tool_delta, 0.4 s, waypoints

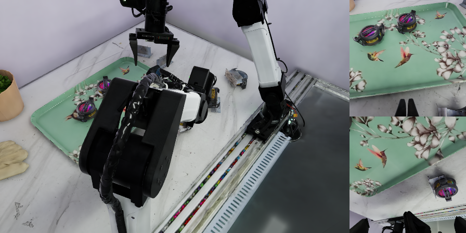R -64 480 646, -10 92 -37, 98 17 14, 92. L -59 538 512, -61 53 58, 73 9 68, 0. Camera 648, 1 75 66, 100 -1 0

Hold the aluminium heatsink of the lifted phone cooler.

R452481482511496535501 L519485499507504494500
